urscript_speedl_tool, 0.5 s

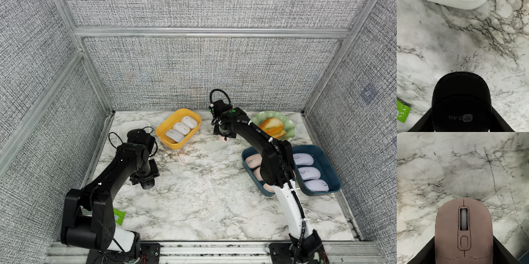R 139 788 645, 11 88 47, 98 -1 -21, 58. L -211 786 395, -7 99 14, 92 1 39, 59. Camera 881, 1 77 63, 100 -1 0

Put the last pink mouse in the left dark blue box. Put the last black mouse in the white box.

speedl(in_tool([-0.036, 0.084, -0.071, -0.11, -0.04, 0.30]), a=5) # right
rq_move(156) # right
speedl(in_tool([0.085, 0.000, -0.004, 0.04, 0.01, -0.49]), a=5) # left
rq_move(142) # left
